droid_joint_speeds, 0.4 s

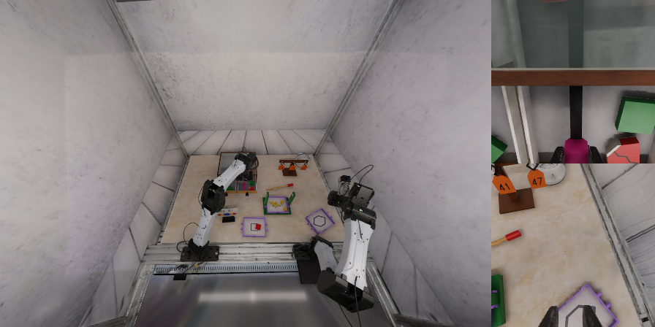R joints -30 47 58 -57 -10 -11, 217 -397 253, 68 -20 -70, -27 -96 1, 21. L joints -33 130 124 -80 -3 -33, 388 63 125, 11 1 -99, -1 -100 -1, 15. Camera -117 59 902, 65 -1 -76, -1 -100 0

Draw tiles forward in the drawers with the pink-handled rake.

[0.00, 0.00, 0.00, 0.00, 0.00, 0.00, 0.77, 0.00, 0.00, -0.01, 0.01, 0.00, 0.00, 1.00]
